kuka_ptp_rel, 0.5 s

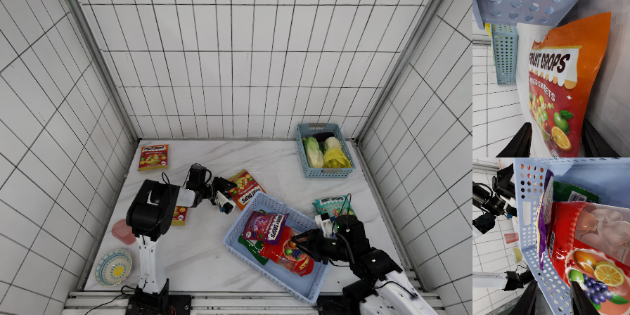R joints 21 35 22 -30 -33 61, 168 -143 116, 37 73 -57, -24 -52 -82, 36. L joints -14 119 58 20 44 113, 422 77 32, 35 -81 -47, -33 36 -87, 46. Camera -126 55 890, 65 0 -76, 0 -100 0

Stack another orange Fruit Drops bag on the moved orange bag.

R: PTP_REL {A1 -1.07, A2 -0.17, A3 2.10, A4 -2.85, A5 -0.90, A6 -0.87}
R: GRIP(35.9)
L: PTP_REL {A1 -0.33, A2 0.47, A3 0.50, A4 0.19, A5 -0.25, A6 -0.30}
L: GRIP(46.4)
